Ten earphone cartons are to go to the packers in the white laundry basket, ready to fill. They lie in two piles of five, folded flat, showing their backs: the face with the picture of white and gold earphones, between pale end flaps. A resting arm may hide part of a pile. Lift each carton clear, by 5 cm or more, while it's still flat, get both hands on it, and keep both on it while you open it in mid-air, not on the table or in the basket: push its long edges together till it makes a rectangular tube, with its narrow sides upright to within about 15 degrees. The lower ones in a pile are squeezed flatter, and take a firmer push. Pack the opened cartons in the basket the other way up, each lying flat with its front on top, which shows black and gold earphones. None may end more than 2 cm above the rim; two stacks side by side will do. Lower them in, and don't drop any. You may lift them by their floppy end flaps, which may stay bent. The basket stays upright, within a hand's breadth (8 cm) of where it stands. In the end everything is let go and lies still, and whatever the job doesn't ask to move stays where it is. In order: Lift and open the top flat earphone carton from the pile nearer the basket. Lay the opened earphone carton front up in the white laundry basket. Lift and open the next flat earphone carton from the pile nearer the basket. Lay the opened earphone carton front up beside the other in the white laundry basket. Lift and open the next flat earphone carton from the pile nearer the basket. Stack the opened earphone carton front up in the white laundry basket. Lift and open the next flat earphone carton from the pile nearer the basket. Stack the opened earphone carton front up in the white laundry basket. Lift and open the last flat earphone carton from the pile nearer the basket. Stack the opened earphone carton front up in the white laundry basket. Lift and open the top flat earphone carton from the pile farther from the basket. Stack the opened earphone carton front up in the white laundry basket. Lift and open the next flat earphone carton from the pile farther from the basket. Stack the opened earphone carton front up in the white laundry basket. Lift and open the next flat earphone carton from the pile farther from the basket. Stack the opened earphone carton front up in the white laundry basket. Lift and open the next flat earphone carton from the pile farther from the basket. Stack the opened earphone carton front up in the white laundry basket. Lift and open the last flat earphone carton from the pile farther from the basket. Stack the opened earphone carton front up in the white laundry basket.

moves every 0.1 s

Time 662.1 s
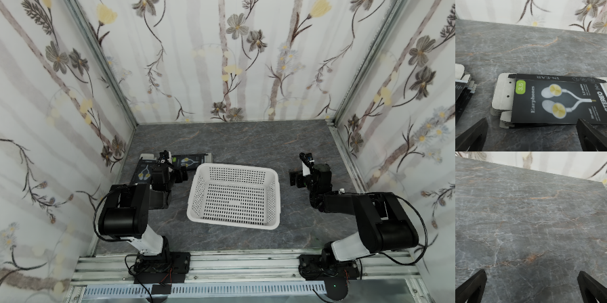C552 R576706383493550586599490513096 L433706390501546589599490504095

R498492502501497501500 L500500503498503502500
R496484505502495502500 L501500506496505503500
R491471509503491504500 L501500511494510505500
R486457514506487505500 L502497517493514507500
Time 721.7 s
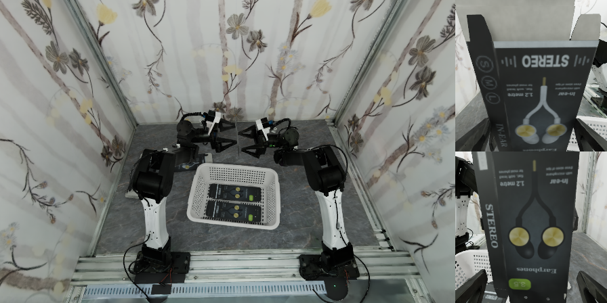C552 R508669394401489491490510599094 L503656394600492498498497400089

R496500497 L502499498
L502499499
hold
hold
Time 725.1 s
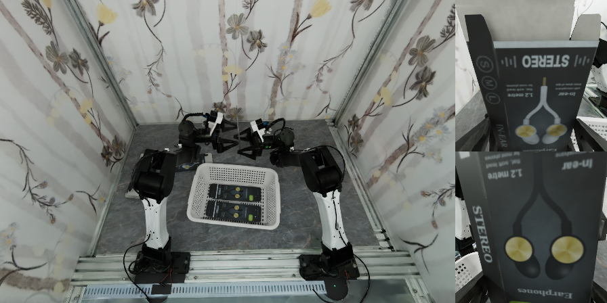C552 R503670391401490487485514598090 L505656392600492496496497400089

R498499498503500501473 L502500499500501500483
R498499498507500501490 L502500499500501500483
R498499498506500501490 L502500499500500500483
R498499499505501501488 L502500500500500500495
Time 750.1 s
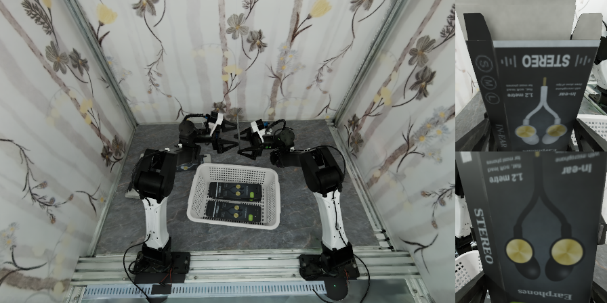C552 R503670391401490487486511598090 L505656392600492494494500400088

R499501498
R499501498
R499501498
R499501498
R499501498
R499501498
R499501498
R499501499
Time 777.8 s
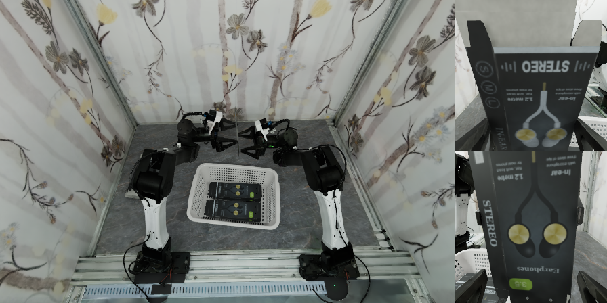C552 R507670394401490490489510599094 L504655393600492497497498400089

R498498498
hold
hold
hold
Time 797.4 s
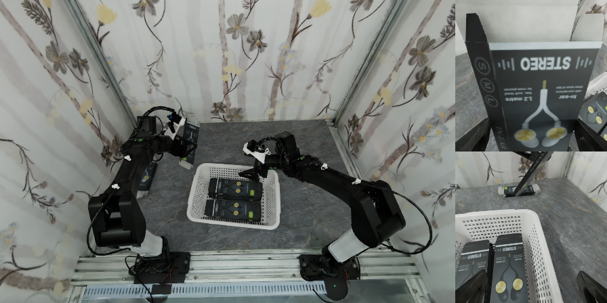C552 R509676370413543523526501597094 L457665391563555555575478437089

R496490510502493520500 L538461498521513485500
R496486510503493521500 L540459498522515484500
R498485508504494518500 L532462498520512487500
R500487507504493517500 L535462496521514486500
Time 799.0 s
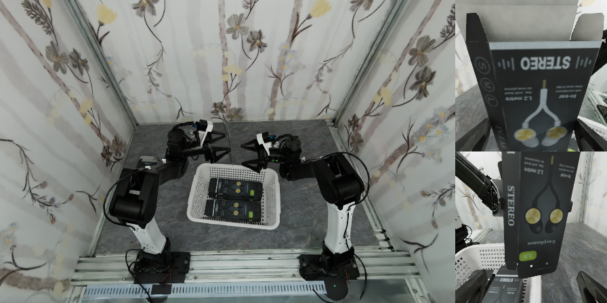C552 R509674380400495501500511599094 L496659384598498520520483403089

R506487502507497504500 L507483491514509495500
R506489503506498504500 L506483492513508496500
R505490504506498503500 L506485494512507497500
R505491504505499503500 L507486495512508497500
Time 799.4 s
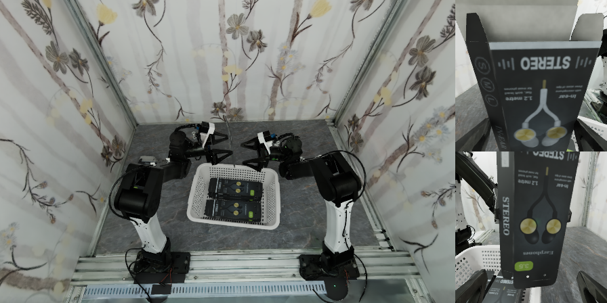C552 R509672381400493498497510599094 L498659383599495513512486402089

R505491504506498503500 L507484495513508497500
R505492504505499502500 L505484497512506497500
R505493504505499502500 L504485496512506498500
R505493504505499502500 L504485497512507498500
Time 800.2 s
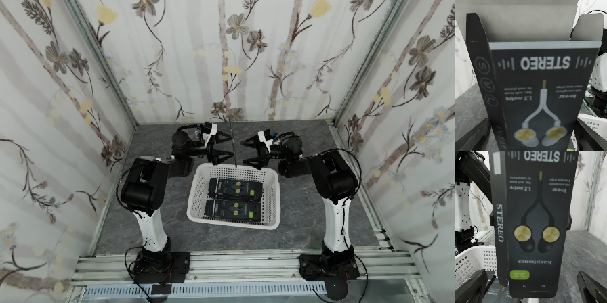C552 R509671381401491494493507600094 L500659381600493502502492400089

R505495503504501501500 L500487500508501499500
R504496503503501501500 L500487500507501499500
R502497502 L500489500506500499500
L499492500505500499500
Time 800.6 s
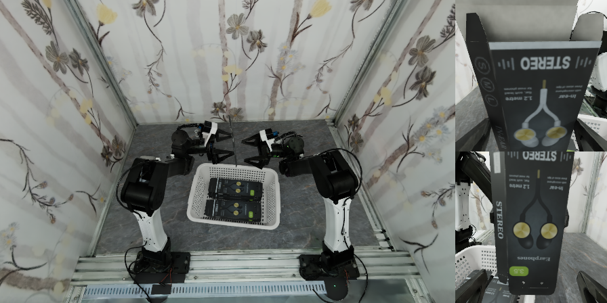C552 R510670382401490495494503600094 L500657381600493501501495400089

L499495500503500499500
L499496500
L499498500
hold
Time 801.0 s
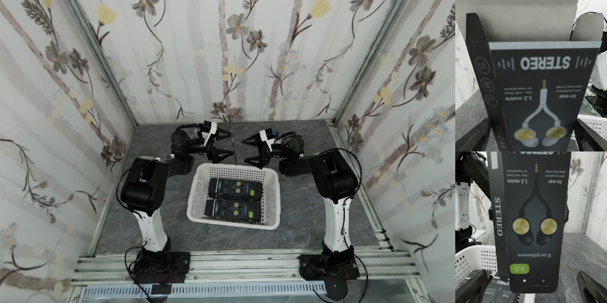C552 R510670382401490495494503600094 L500656381600492501501499400089

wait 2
R496501497498499500500 L502501499
R493501494497497500500 L504501497499501500500
R491501492496497500500 L505501496
R493500494497497500500 L505501497
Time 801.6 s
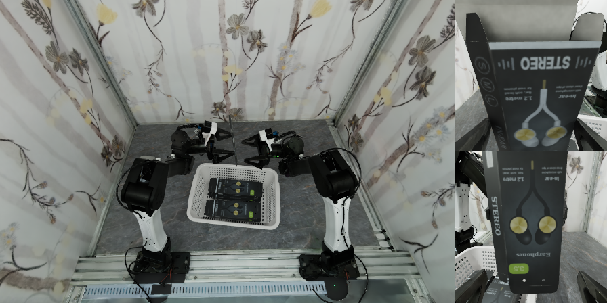C552 R510670382401490494494506600094 L501656380600492500500499400089

R491499492498497500500 L505501496
R490499491498497500500 L505501496499501500500
R489499490497496500500 L506501496
R490499491497497500500 L505501496
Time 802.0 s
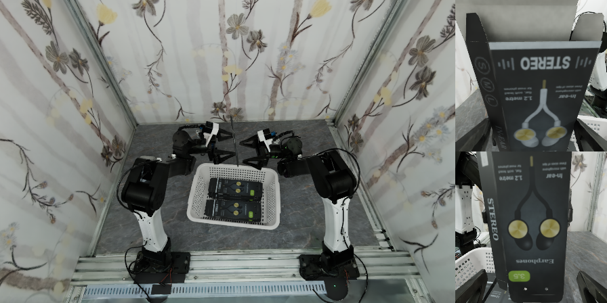C552 R508670381401490492491509599094 L502656379600492499499499400089

R492499493498497500500 L504501497499501500500
R493499494 L503501498
R494499495 L503501498
R494499495 L503501498
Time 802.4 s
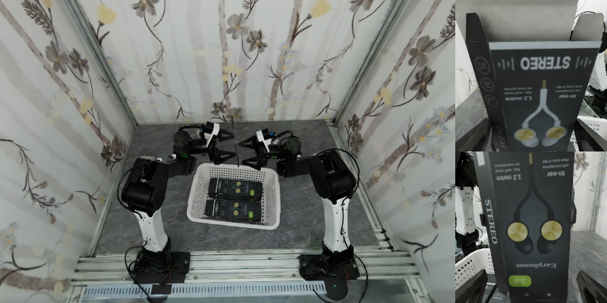C552 R508670380401490491490510599094 L502656379600492498498499400089

R495499495 L502501499
R495499496 L502501499
R496499497 L502501499
R498499498 L502501499
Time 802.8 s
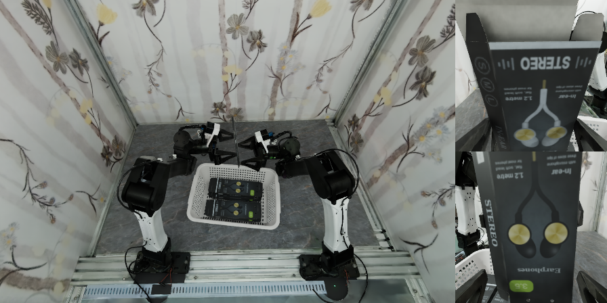C552 R506670379401490490489510599094 L503656379600492498498499400089

hold
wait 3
R497499497500499500500
R495499495
R494499495
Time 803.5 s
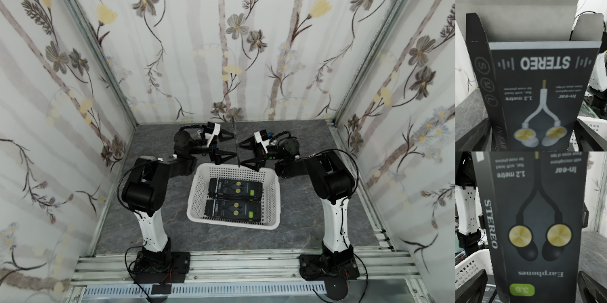C552 R505670378401490489488510599094 L503656379600492498498499400089

R494499494500498500500 L501501498499501501500
R494499494 L503501497
R495499495 L503500496
R495499495501498500500 L504499495
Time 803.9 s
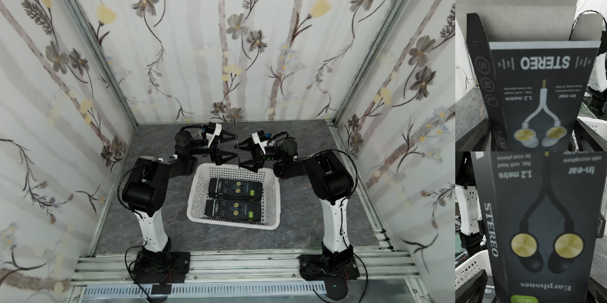C552 R503670376401490487486511598094 L504657379600492497497496400089

R496499495 L503498495502502500500
R497499497499499500500 L502497495
R498499497497499499500 L501496496
L500496497
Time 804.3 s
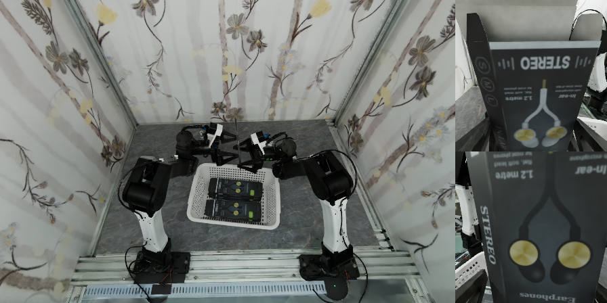C552 R503670376401490486485511598094 L505657378600493497496495400089

L500496497
L500496497
R500498499 L500496497
R500498499 L500496497
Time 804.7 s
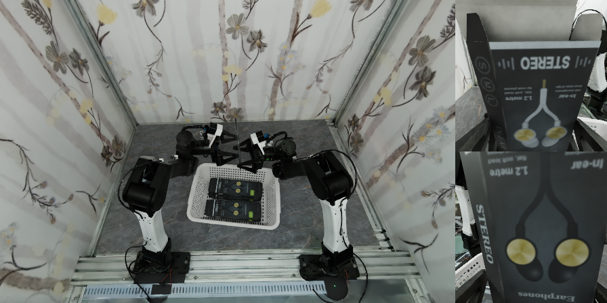C552 R502671376401491486485513598094 L505657378600493497496496400089

R500498499 L500496497
R500497499 L500496497
R500497498 L500497498
R501497498 L500497498
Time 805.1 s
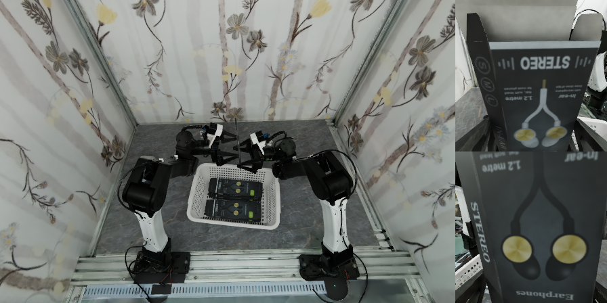C552 R502671376401491486485514598094 L505657378600492496496497400088

R501497499 L500498499
R501497499
R501498499
hold
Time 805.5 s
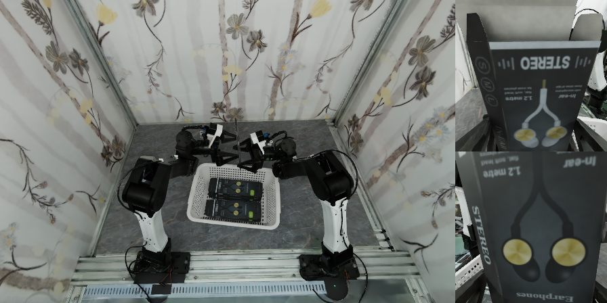C552 R502670376401491486485513598094 L505656377600492496495498400088

hold
hold
hold
R500501500500500500468
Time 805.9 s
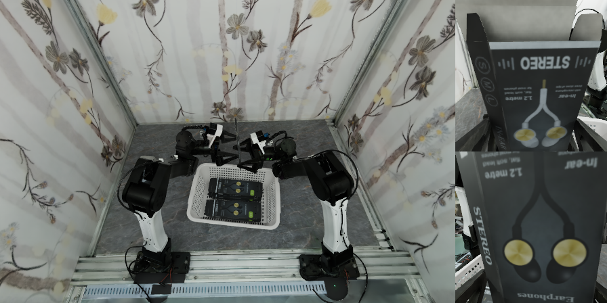C552 R502670375401491486485513598094 L505656377600492496495498400088

R500501500500500500468 L500499500
R499501499500499500475 L501499500500500499482
R498500498499499500492 L502499500500500500483
R498500498503500501492 L502500500500500500491
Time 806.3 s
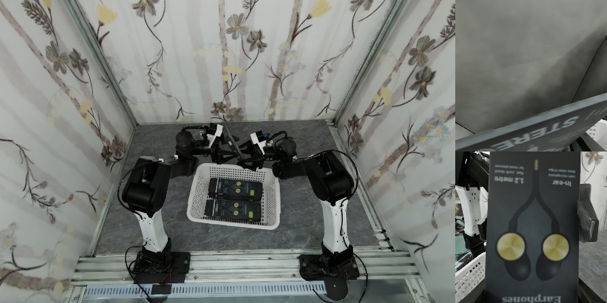C552 R502670375402491485484513598071 L505656377600492495495499400072

R498501499506501501492
R498501500506501501490
R498501500505500501490
R498500500504500501490
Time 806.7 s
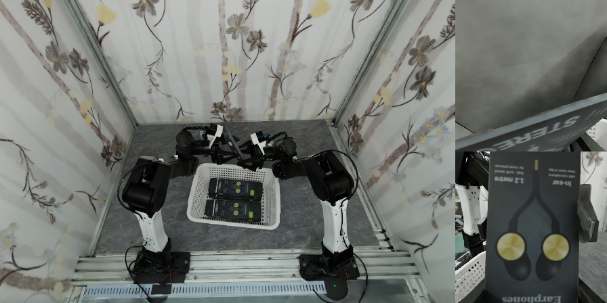C552 R503670375401491485484511598071 L505656377600492495495500400072

R498500500504500501490
R498500500504500501490
R498500500504500501490
R498500500503500501490
R498500500
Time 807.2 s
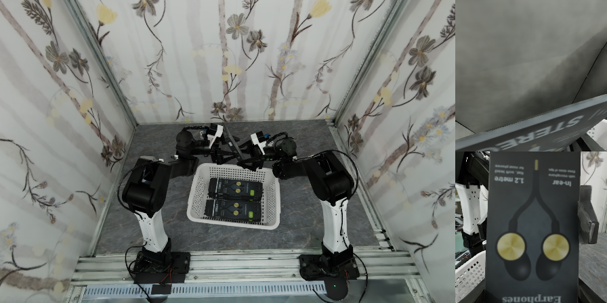C552 R503670375401491485485510598071 L505656376600493494494500400072

R498501500
R498501500 L500501502
R498502500 L500501502
R498502500 L500501502
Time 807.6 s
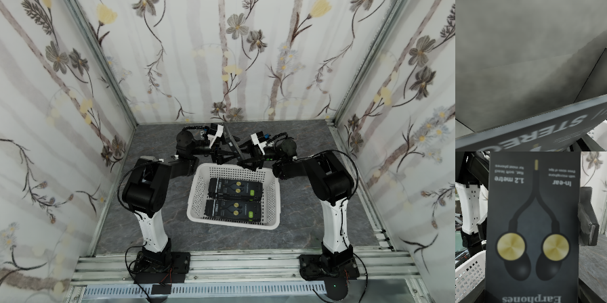C552 R503670375401490486485508598071 L505656376600493494494500400072

R498502500 L499501502
R498501500 L499501502
R498502500 L499501502499499499523
R498501500 L498501502499499499523
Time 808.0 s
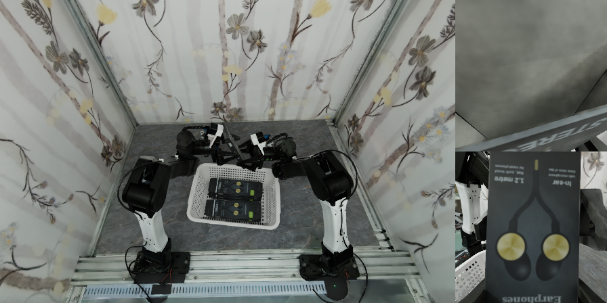C552 R502669374402490484484507598071 L506656377600492496495498400087

R499501498499501499490 L488502501500500500513
R502501498497503498490 L477504499
R502500492497504497490 L466507500498498502500
R501496486496505496490 L457511500495495504500
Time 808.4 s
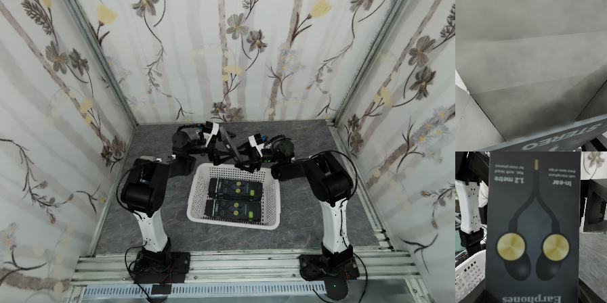C552 R500672374401491487486510599071 L501656378600492498498496400094

R501490481498506496490 L453516501492491505500
R502486478501505496490 L451515504491487505500
R503488478503503497490 L457516508492487505500
R503493479503503496490 L458523511491486505500
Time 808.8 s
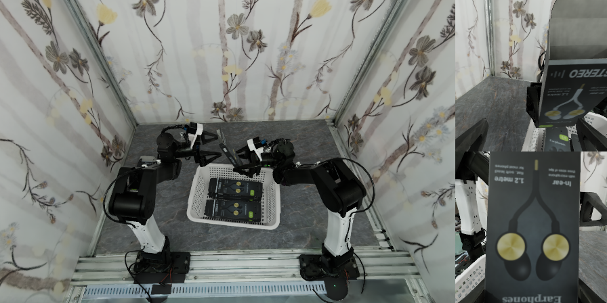C552 R499668367401494490489509599070 L486658381599496513513487402094

R504502484499505494490 L462526508491487505500
R505506488497506493490 L466526504492489505500
R505506488497507493490 L463526505492488505500
R505507488497507492490 L463526506493487506500
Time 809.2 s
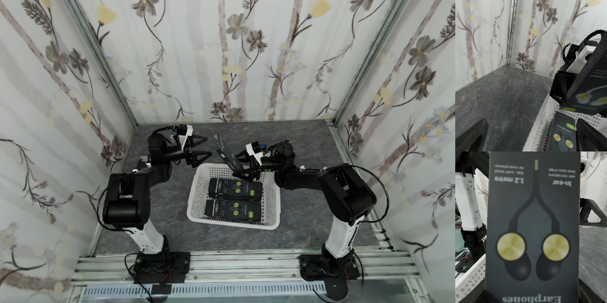C552 R499669362400499492492509599070 L475664385596502529528478407094

R505509488497507492490 L465526504493488506500
R506510488497507491490 L464528504493488506500
R507512488497507490490 L464529503492489506500
R508513488497506490490 L466529502492490506500
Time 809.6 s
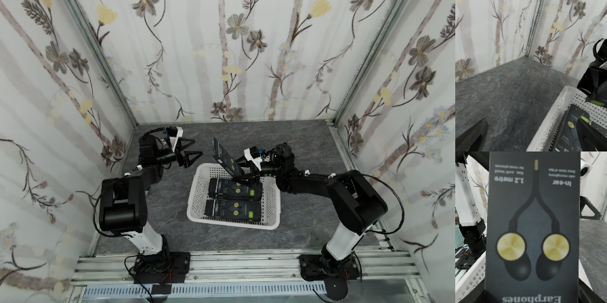C552 R498671358400507497497509600070 L463670389589511544545472415094

R508514488497506489490 L465529501492490507500
R509516487497506488490 L465527501492490508500
R509516488497505488490 L467522501494491507500
R510518487497505488490 L466519503494491508500
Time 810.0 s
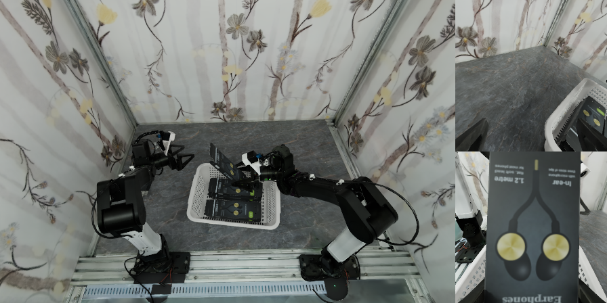C552 R498673354401516500502509600070 L452680391581523554559466427094

R511519487497505487490 L465519504493491509500
R511518487497505487490 L469517503493493508500
R512518487497504486490 L467521503491493509500
R512519486498504485490 L466526502489492509500
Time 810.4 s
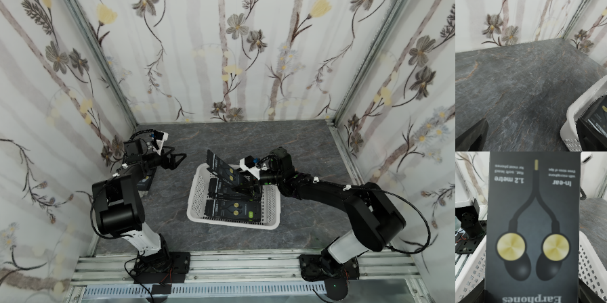C552 R499677351403525502505509600070 L442683393572533560569467436094

R512517488498504487490 L471525500490494507500
R512516488498503486490 L469526499488494508500
R513515488498503484490 L467526499486493509500
R512511491498503487490 L473520500489495507500
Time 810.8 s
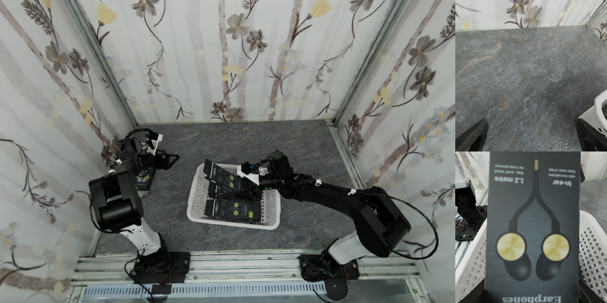C552 R501683347408540503508509599070 L430690395560550562580467450094

R512508491499503486490 L471522497487495508500
R513507492500503485490 L470525496485495509500
R514507490500502483490 L464527496482494511500
R515508490500502482490 L463527494480493511500
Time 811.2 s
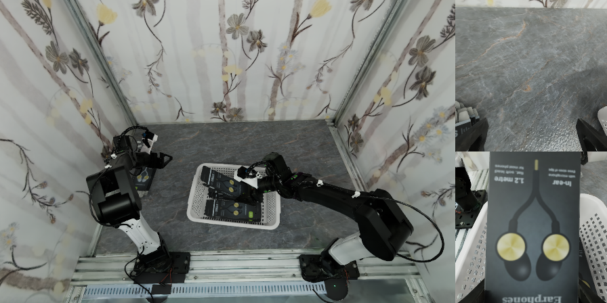C552 R502687345415553504510507599070 L420696396548566558588470462094

R516508490500502481490 L465527491478494511500
R517509490499502481490 L467526488477494511500
R517507490499502481490 L470525487477495511500
R518507490499502481490 L472524485477495510500
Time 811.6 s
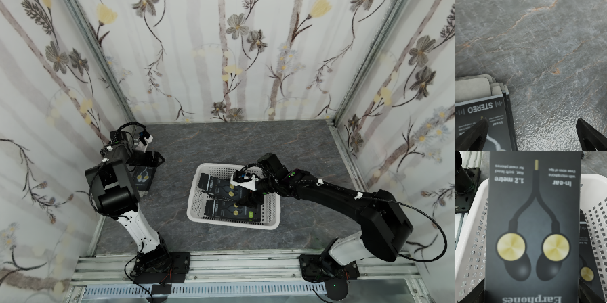C552 R503689342426567505510504599070 L409701395532583546594477476094

R518507491499502481490 L475523484478496509500
R518507492499502482490 L477521483478496508500
R518508493498502483490 L480520483479497507500
R517509493497502484490 L483518484480497507500
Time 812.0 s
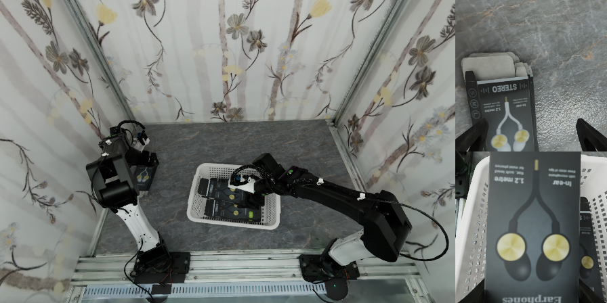C552 R505690340436577506511501599070 L401706393519593530598485485094

R517510493497502485490 L486517484481497506500
R516509493497502486490 L488516484482497505500
R514506495497502489490 L494513487487498502500
R513505496497502490490 L497512488487498501500
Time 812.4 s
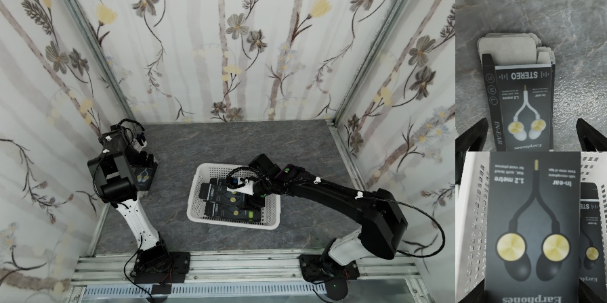C552 R507691339445584506511500599070 L395708390509598517599493490094

R512505496497502491490 L498512489488498500500
R511504495497502493490 L499511492490498499500
R511504495497501493490 L500513491490498499500
R511504495498501492490 L501513490489497500500
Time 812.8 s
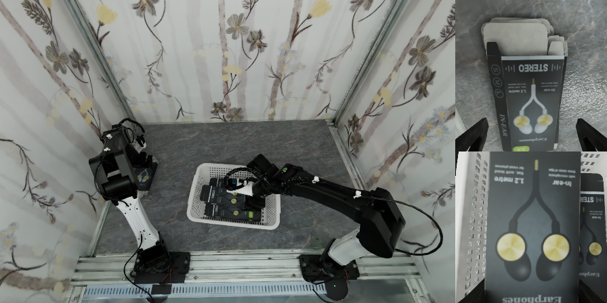C552 R508692338450587506511500599070 L393709389504600509600496492094

R510503496498501493490 L502512493491498499500
R510503495498501493490 L503512494491497499500
R511504495497502493490 L503513493491497499500
R510503496497502495490 L504512494493497498500
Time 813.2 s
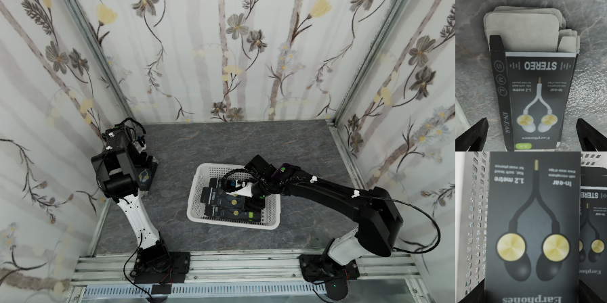C552 R509693337455589506510499599070 L392711388500600502600500495094

R509502497497502496490 L505511494495498497500
R509501497498502497490 L506509495496499496500
R508501497498502497490 L506509496497499496500
R507501498498502498490 L507509496497500495500
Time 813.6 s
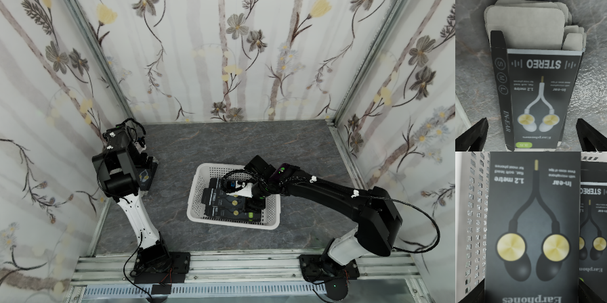C552 R510694337456590505510499599070 L392711388498600501600502496094

R506500498498502498490 L507509497497500495500
R504499499 L507508497498500495500
R503499500 L506505498499500496500
R502498501 L504501500500500497500
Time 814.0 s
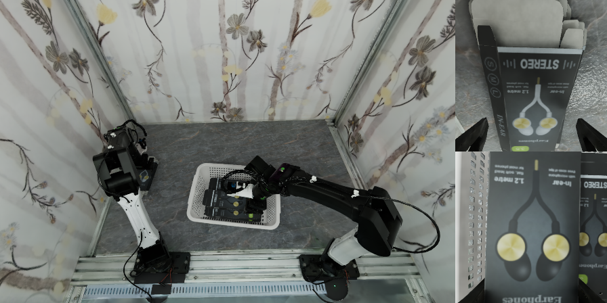C552 R511694336458591504510500599070 L393713387501600498600499496094

R501498501 L502500500
R500498501
R499498501
R499498501
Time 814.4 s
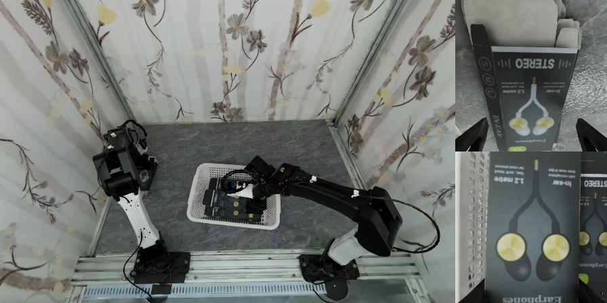C552 R511694336458591504511501599070 L394713387503600498600497496094

R499498501
R499498501
R499498501
R499498501
R500498500
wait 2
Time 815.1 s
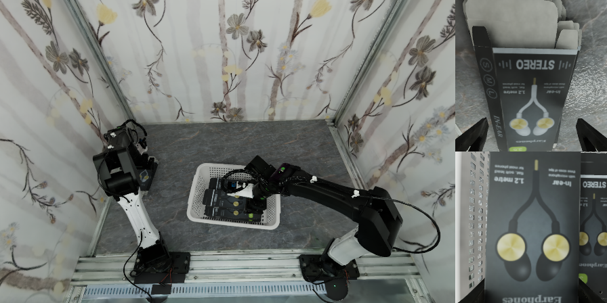C552 R511694336458591504511501599070 L394713387503600498600497496094

hold
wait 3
R500509500 L496502499500502500500
R500518500 L492503499500504500500
R500518500 L493503500500504500500
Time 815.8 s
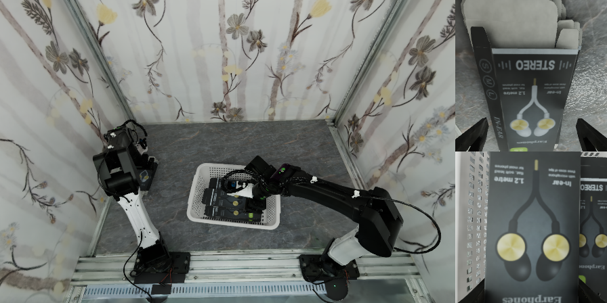C552 R510695337457590505511500599070 L393714387503600498600497494094

R502523498 L494502500
R501523499 L496500499
R502526499 L498500500
R502523499
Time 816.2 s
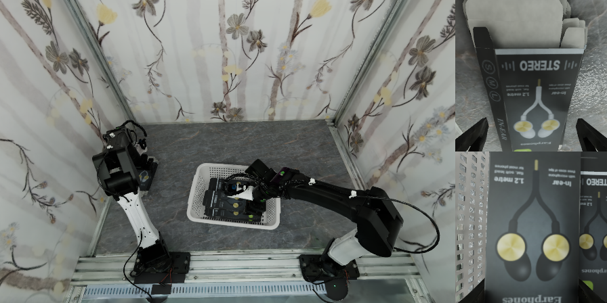C552 R511698337456590506511499599070 L392714387503600498600497493094

R501522499 L498499500
R501522498
R502524497497499498490
R503524497497500497490
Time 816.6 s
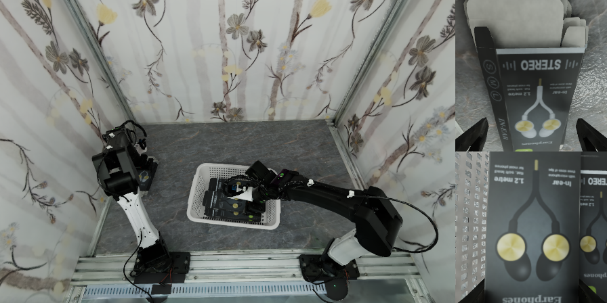C552 R510700337455589507511498599070 L392714387503600498600497492094

R503524497497500497490
R503524497497499497490
R503522497497499497490
R503520496497499497490
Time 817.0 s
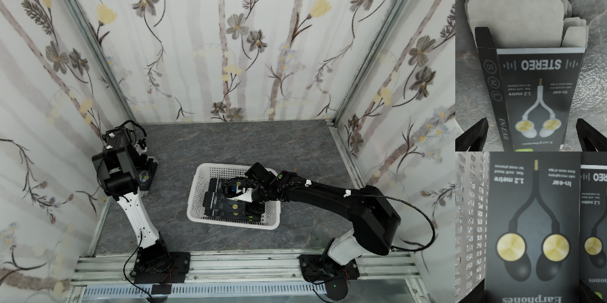C552 R510702337455589507511498599070 L392714387503600498600497492094

R503517496497499498490
R504517496497499497490
R504517495496499497490
R504516495496499497490
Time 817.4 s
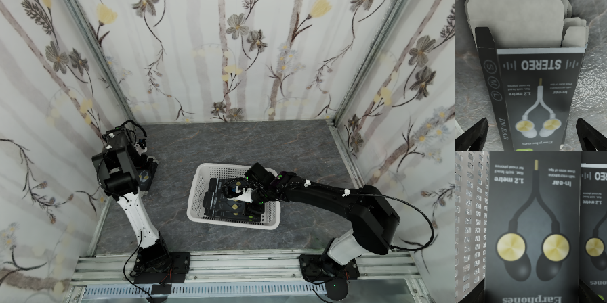C552 R510704337456589506511499599070 L392714387503600498600497492094

R504514495497499497490
R503508496
R500502498
hold
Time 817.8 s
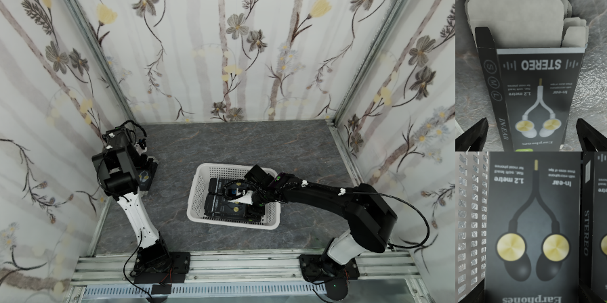C552 R511707336458591504511500599070 L392714387503600498600497492094

hold
L499500500
L499500499
L499503499
L499506499
L499509499
L500512499
L501514497
